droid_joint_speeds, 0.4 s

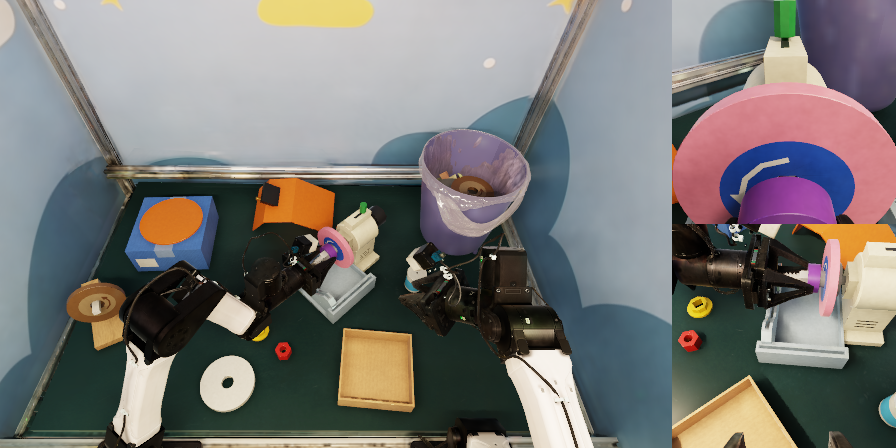R joints 0 51 56 -52 -38 -33, 233 -197 251, 53 62 -58, 76 -65 0, 37. L joints -35 123 51 69 10 0, 416 -31 112, 70 -71 -6, -71 -70 0, 43. Camera -133 -43 882, 64 -2 -76, 0 -100 2

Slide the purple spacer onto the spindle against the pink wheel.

[0.00, 0.00, 0.00, 0.00, 0.00, 0.00, 0.60, -0.01, 0.06, 0.11, -0.05, -0.01, 0.00, 1.00]
